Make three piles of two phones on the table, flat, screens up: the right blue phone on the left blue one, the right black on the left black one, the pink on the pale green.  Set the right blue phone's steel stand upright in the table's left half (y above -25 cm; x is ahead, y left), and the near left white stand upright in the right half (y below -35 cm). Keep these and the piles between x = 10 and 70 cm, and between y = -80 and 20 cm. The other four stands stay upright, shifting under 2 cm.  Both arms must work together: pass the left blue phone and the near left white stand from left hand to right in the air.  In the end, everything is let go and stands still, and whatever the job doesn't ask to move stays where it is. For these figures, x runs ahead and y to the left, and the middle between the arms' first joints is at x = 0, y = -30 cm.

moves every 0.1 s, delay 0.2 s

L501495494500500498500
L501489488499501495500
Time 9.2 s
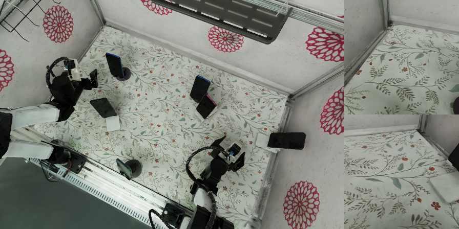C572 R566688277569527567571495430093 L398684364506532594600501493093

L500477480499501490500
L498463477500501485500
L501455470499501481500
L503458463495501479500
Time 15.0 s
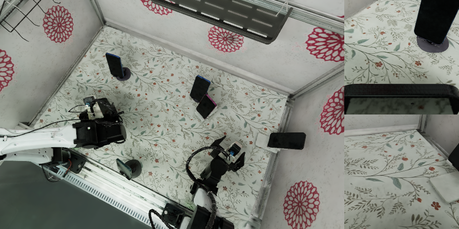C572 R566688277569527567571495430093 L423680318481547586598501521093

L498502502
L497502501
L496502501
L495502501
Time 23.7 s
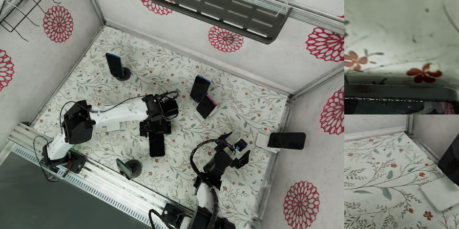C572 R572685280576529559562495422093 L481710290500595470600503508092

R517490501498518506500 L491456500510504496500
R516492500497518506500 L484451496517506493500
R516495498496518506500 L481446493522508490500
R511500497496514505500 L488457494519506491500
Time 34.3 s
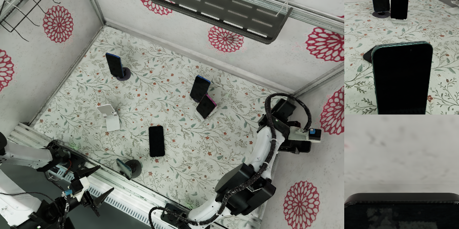C572 R625671274583545467465497406071 L439672244576531557561494421092

R459458506496478508490
R452470509495477510490
R461477510497482507490
R460478509498483507490
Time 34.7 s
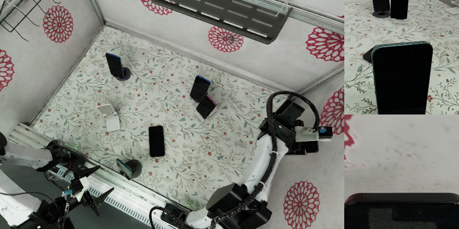C572 R615660274583551480484488402071 L439672244576531557561494421092

R459478507499484506490
R461478505500485505490
R456477506500484505490
R455478506500484506490
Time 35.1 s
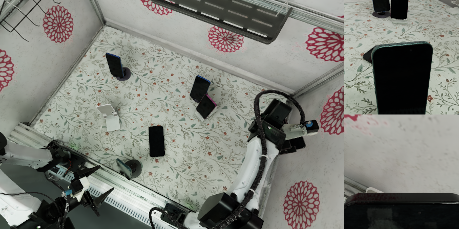C572 R606661276581558487499480402071 L439672244576531557561494421092

R457481505500486506490
R455484506500485507490
R453487505500485507490
R453488504500486507490
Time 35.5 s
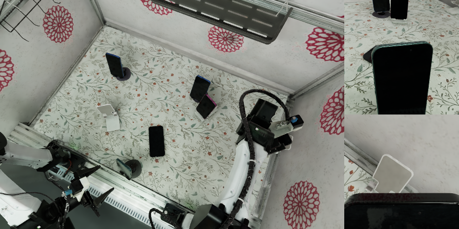C572 R592660278577564497517474405071 L439672244576531557561494421092

R452488504500486507490
R452488504499486507490
R452490503499486508490
R451491502499486508490
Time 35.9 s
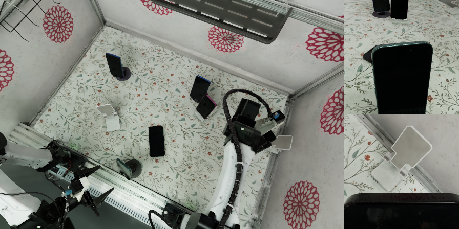C572 R578662280571570503533470410071 L439672244576531557561494421092

R450493502499486509490
R451494501498486509490
R450495501498486509490
R450496500498487509490
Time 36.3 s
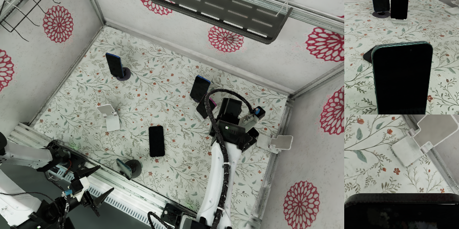C572 R564664283564576508549468419071 L439672244576531557561494421092

R450496500498487509490
R450496500498487510490
R450497499498487510490
R451498500498487510490
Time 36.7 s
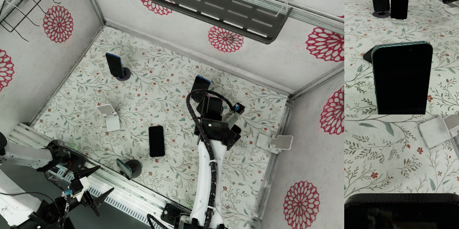C572 R549667285556582511563467429071 L439672244576531557561494421092

R450499500497487511490
R450501500496487511490
R451502501496487511490
R451504503495487511490
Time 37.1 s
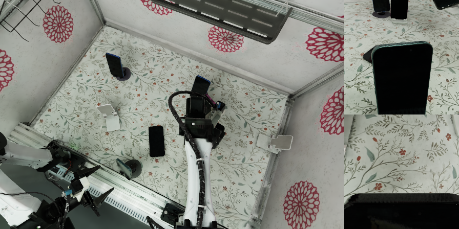C572 R535670286548587514575469441071 L439672244576531557561494421092

R450506505495487511490
R451505505495487511490
R450505504495487512490
R451505504495487512490
